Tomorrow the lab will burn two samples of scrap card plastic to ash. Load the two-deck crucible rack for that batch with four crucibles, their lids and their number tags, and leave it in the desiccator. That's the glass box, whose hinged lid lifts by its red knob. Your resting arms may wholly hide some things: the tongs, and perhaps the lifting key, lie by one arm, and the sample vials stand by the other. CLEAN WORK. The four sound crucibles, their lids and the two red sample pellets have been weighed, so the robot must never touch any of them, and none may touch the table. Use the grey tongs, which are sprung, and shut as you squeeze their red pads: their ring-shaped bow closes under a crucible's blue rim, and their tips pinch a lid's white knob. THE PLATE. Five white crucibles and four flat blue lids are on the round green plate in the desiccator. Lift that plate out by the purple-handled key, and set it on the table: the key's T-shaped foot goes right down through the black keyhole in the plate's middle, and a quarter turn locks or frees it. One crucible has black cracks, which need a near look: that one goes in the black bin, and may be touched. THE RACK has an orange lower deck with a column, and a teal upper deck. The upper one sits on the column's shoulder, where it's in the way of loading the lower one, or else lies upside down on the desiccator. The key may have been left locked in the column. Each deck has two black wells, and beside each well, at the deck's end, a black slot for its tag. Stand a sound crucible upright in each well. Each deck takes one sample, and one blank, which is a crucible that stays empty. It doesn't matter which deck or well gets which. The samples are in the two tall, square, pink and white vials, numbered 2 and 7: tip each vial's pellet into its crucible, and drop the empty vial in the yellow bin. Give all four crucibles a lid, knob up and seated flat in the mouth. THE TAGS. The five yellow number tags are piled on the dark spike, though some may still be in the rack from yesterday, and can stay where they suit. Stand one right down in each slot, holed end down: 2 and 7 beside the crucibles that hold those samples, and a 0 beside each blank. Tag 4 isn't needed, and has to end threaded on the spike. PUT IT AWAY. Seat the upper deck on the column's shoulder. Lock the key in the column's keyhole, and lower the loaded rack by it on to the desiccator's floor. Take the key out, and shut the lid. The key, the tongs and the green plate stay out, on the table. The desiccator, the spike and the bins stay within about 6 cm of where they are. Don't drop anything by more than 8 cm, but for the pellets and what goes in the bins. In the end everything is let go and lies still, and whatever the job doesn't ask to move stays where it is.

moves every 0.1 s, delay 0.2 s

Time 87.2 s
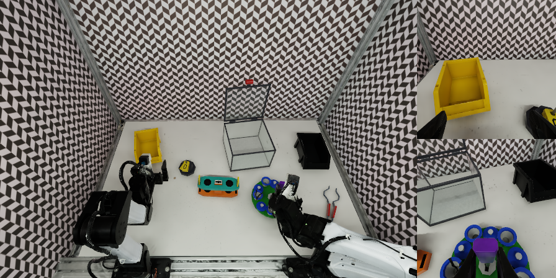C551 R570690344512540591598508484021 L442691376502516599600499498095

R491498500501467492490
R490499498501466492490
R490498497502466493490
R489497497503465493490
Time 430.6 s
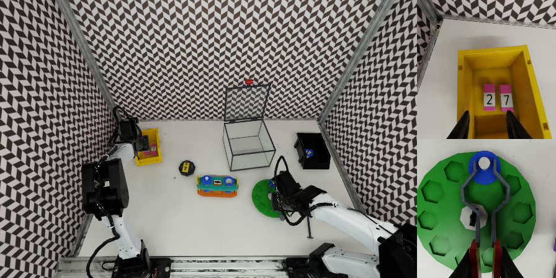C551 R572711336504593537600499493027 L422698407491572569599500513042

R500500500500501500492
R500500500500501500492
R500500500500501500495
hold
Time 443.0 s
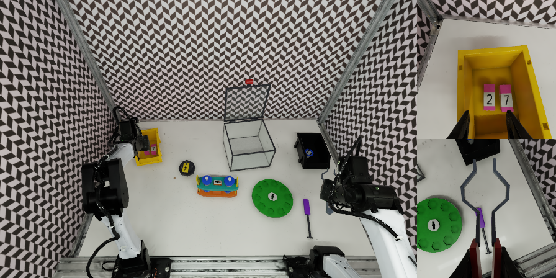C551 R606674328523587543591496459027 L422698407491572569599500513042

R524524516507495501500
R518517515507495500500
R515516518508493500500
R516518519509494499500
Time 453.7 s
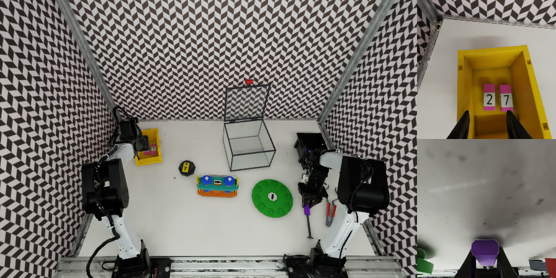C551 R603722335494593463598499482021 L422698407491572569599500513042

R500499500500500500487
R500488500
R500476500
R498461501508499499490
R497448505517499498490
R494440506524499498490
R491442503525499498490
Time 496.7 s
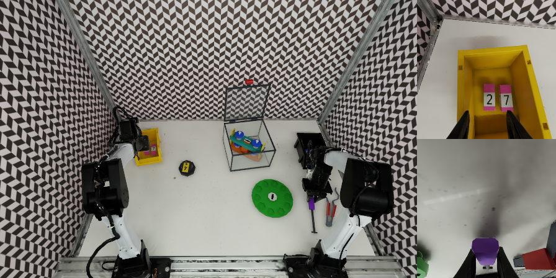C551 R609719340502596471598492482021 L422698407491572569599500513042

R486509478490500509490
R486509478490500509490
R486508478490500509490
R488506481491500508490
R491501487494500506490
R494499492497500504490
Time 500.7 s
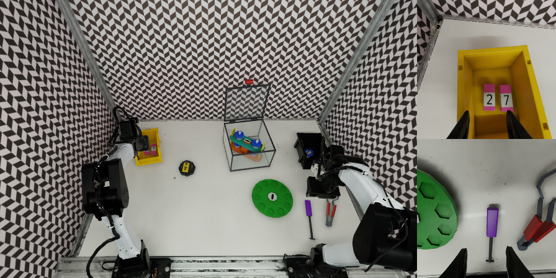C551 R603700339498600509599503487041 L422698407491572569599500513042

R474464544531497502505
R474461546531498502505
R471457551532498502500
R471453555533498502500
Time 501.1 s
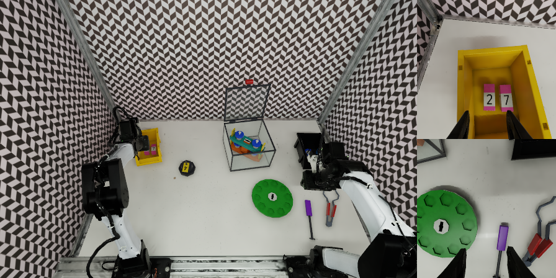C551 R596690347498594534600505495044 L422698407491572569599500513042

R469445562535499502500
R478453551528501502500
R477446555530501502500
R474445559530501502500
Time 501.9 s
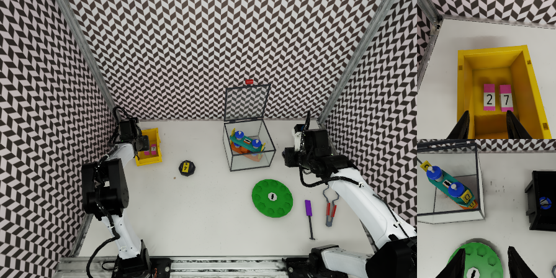C551 R578671371493571570600504506046 L422698407491572569599500513042

R475450548524501503500
R471447551526500504500
R470444553526501504500
R474450546523500504500
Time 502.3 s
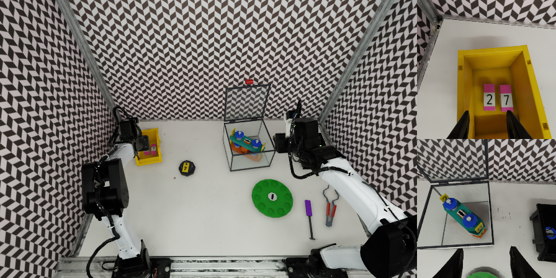C551 R571662383492559580600503508050 L422698407491572569599500513042

R470447549524500504500
R469445550525500503500
R465443554526499503500
R466447550525499503500
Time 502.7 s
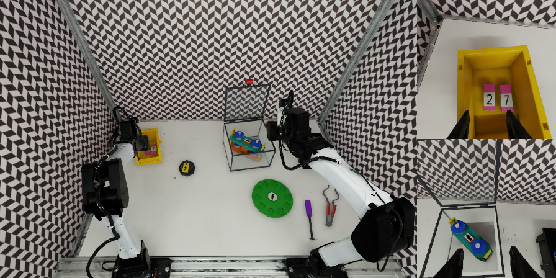C551 R563653396491547588600502509050 L422698407491572569599500513042

R472452542522499503500
R478457533520500503500
R479461529519500503500
R480467525518500503500
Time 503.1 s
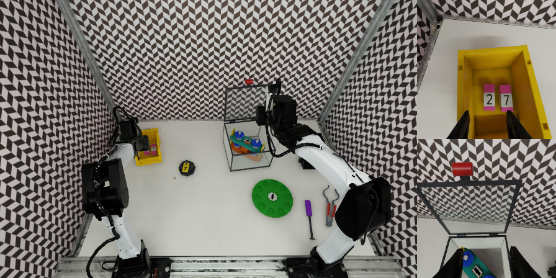C551 R555645409489534593599501511050 L422698407491572569599500513042

R481471525516499503500
R483474522515499503500
R485473519514499503500
R486473516514499504500
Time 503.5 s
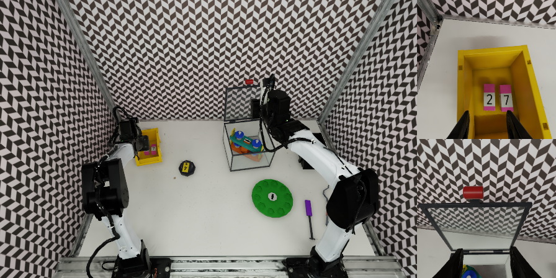C551 R550641416489527596599499512050 L422698407491572569599500513042

R486474514514499504500
R487475513513500504500
R487477513513500503500
R487477513512499503500
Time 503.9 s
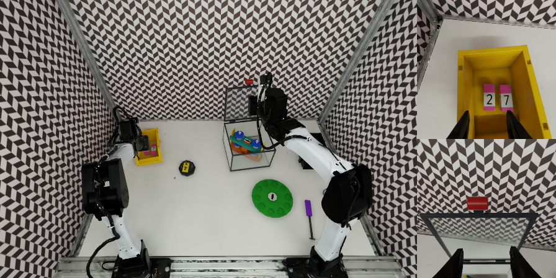C551 R548640419488523597599499512050 L422698407491572569599500513042

R489478511512499503500
R491478508511499504500
R492479506510500504500
R492480506509500504500
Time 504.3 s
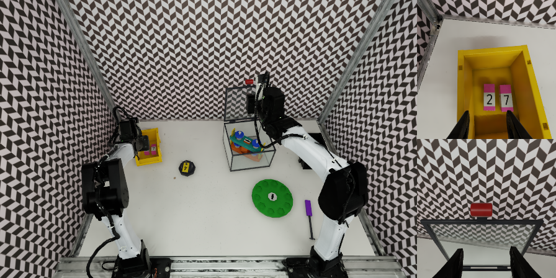C551 R547639421488520597599498512050 L422698407491572569599500513042

R492480506509500504500
R492481505509499504500
R493484504508499503500
R496487503507500503500
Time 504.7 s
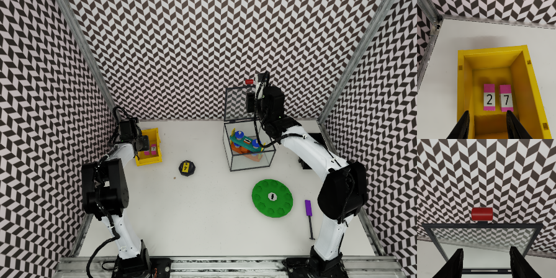C551 R546637422488518598599499512050 L422698407491572569599500513042

R498489502505500502500
R500492501503500501500
R500495501
hold
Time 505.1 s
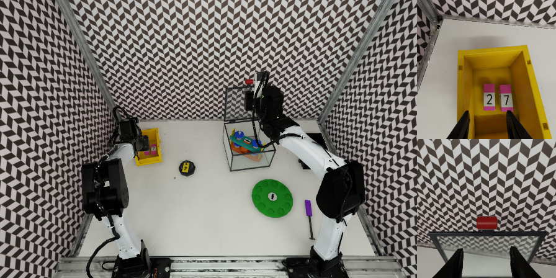C551 R545635423487512598599500513050 L422698407491572569599500513042

hold
R500503500
R501504500
R501504500
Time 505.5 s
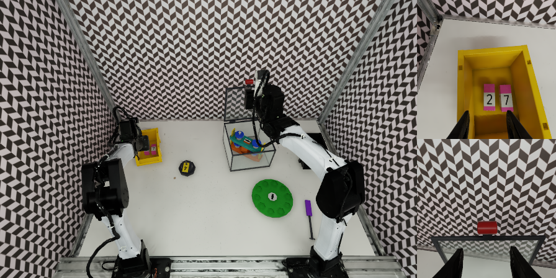C551 R545633423487511599599501513050 L422698407491572569599500513042

R500503500
R500503500
R500503500
R501503500
R501503500
R500503500
R500502500
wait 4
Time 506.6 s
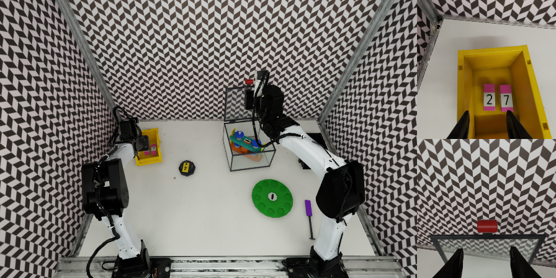C551 R545634423487512599599500513050 L422698407491572569599500513042

R500502509
R499503518
R499502516
R499502516
R501499514
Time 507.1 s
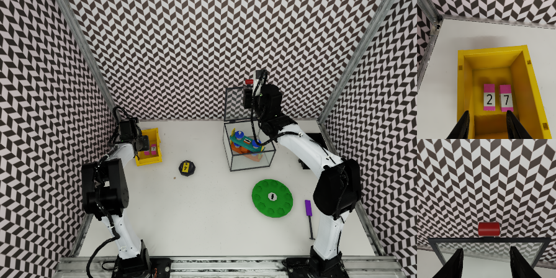C551 R543635426487512599599500513050 L422698407491572569599500513042

R502494516
R503496511
R502499509
R502499509
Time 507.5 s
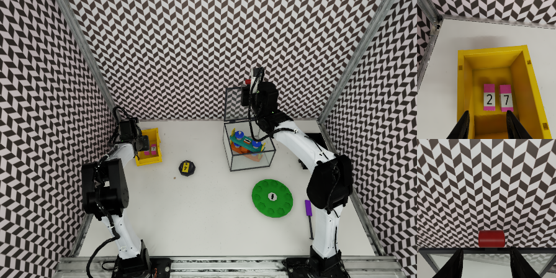C551 R542636431488512599599500512050 L422698407491572569599500513042

R501497510
R502498510
R502499510
R502499510
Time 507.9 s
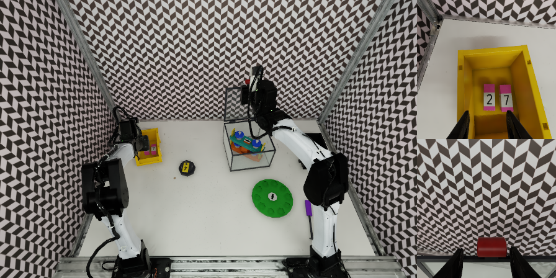C551 R542636433488512598599500513050 L422698407491572569599500513042

R502499507
R503498504
R503498502
R504496501
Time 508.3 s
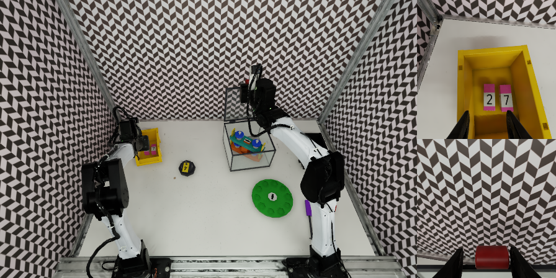C551 R542637436488512598599500513050 L422698407491572569599500513042

R503496501
R503496501
R503496501
R502497501
R501498500
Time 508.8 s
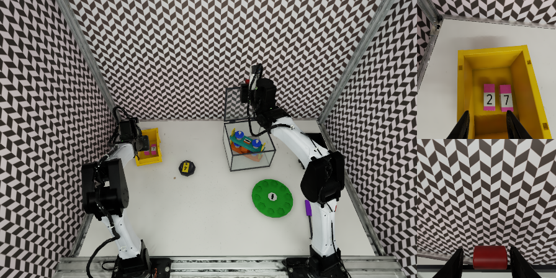C551 R542636436487512598599500513050 L422698407491572569599500513042

hold
hold
R500499500501501500474
R500499500501501500474
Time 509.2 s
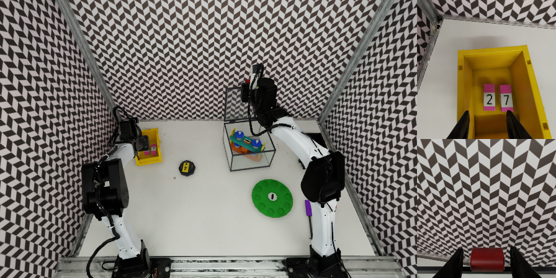C551 R543636436487512598599500513050 L422698407491572569599500513042

R500499500501501500486
R498499500501500500495
R499499500501500500494
R499499500501500500494
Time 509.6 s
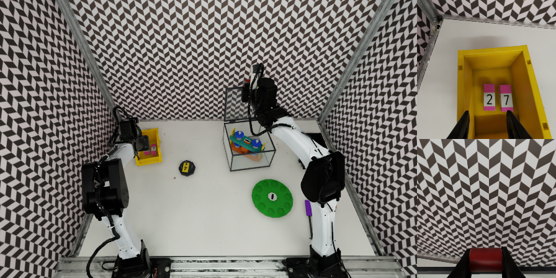C551 R543636436488512599599500512030 L422698407491572569599500513042

R500500486498500500504
R501500471496499500500
R505504458493500499500
R506507449490500499500
R506509451490500499500
R506512452489500499500
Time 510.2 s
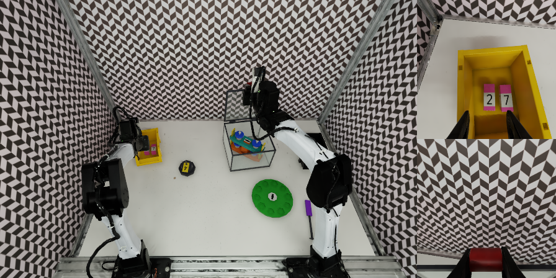C551 R544636430488513598599500512030 L422698407491572569599500513042

R506515451489500499500
R506517453489500499500
R506521453489500499500
R506524454490500499500
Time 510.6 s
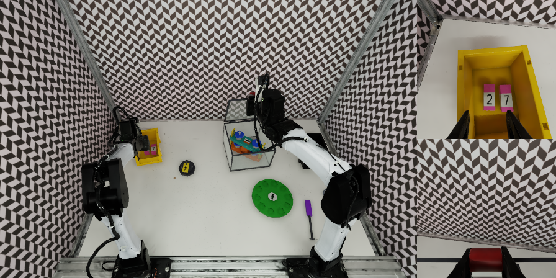C551 R546639416488522597599500512030 L422698407491572569599500513042

R506525456490500499500
R506529457490500499500
R505531459490500499500
R505532461490500499500
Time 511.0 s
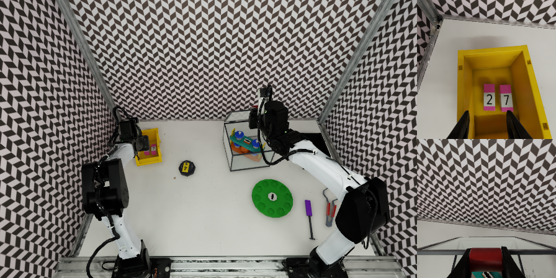C551 R547646404488529595599500512030 L422698407491572569599500513042

R505536463489500498500
R504539465489500498500
R504540466490500498500
R504544469489500498500
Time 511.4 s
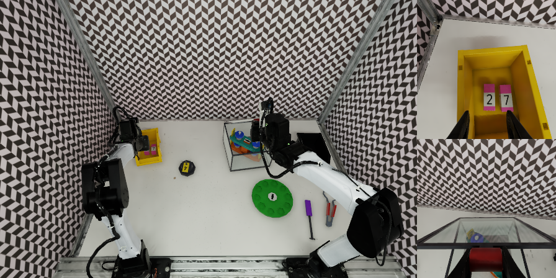C551 R549654394488537592599500512030 L422698407491572569599500513042

R504546471489500498500
R503545474490500498500
R503548477490500498500
R502546481491500499500
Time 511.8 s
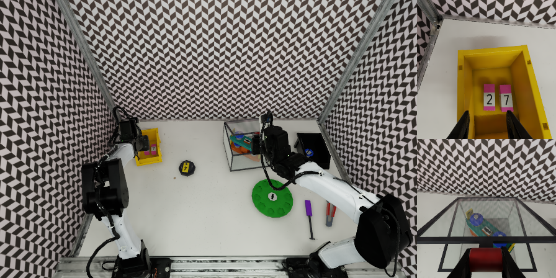C551 R550665386489545589599500512030 L422698407491572569599500513042

R501533487494500499500
R501528491495500499500
R501524494496500499500
R501525494496500499500
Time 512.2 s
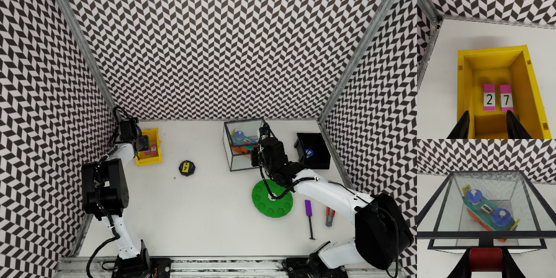C551 R550678381489553584599500513030 L422698407491572569599500513042

R500518495
R500514497
R500511498499500500500
R500512498
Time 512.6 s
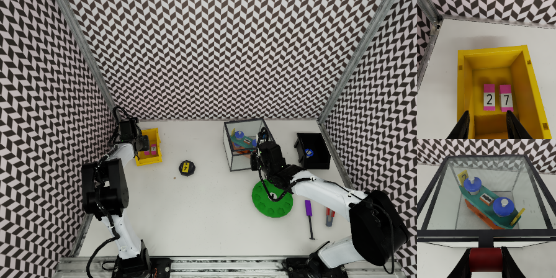C551 R551685379490557582599500512030 L422698407491572569599500513042

R500512498
R500511498500500500500
R500510498
R500510498499500500500
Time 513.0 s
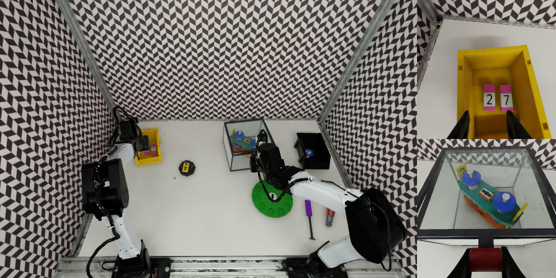C551 R551688379490559580599500512030 L422698407491572569599500513042

R500507499
R500504499
hold
hold
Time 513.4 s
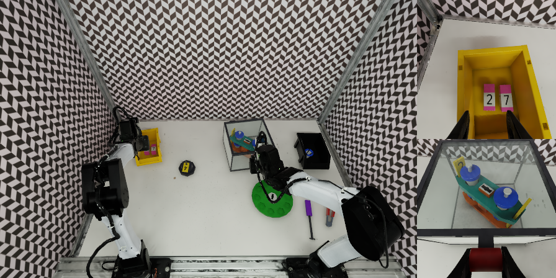C551 R551691379490560580599500512030 L422698407491572569599500513042

hold
R500500499501500500522
R500500499501500500522
R500501498500500500515
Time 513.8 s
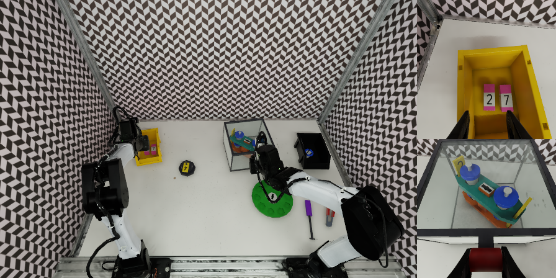C551 R551691379490560580599500512033 L422698407491572569599500513042

R502504496
R502504496
R501503496
R503492483
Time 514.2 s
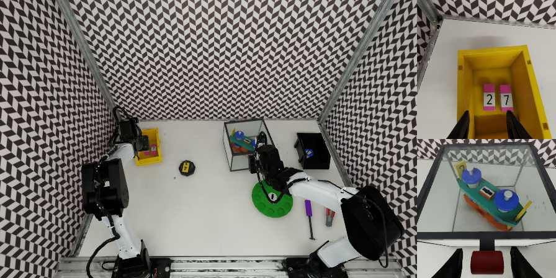C551 R550690379489558581599501513051 L422698407491572569599500513042

R505482469
R507471458
R509464456
R510479469499503499500
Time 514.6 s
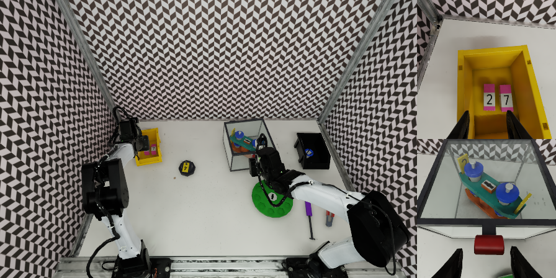C551 R550688374488559580599500515051 L422698407491572569599500513042

R510497482497504498500
R510510492495504497500
R507511496496503497500
R505507498497503499500
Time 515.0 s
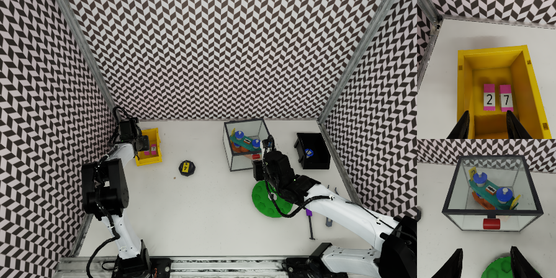C551 R551678365487556582599501515051 L422698407491572569599500513042

R504505499498503499500
R503504499
R502503500
hold
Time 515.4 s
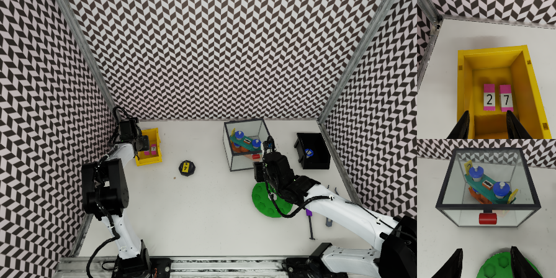C551 R552680364490559580599500513051 L422698407491572569599500513042

hold
hold
R499498500
R499498500
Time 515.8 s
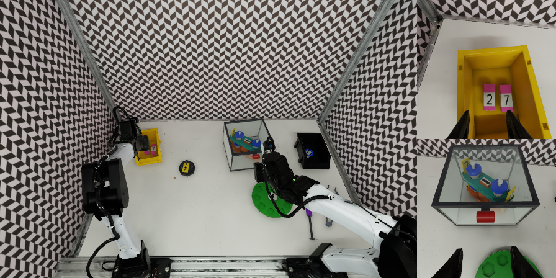C551 R553681364491559580599499512051 L422698407491572569599500513042

hold
R499498501
R499498501
R499498501
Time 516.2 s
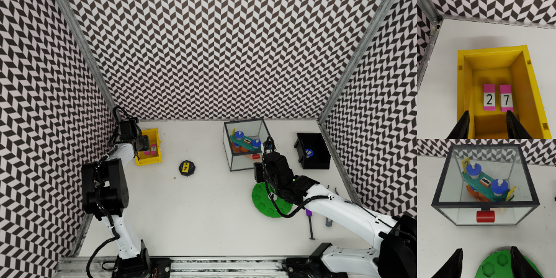C551 R553681364491560580599499512051 L422698407491572569599500513042

R499498501
R499498501
hold
R499498501
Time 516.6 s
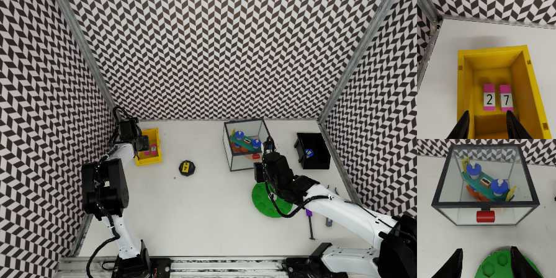C551 R553681364491560580599499512051 L422698407491572569599500513042

R499498501
R499498501
R499498501
R499498501
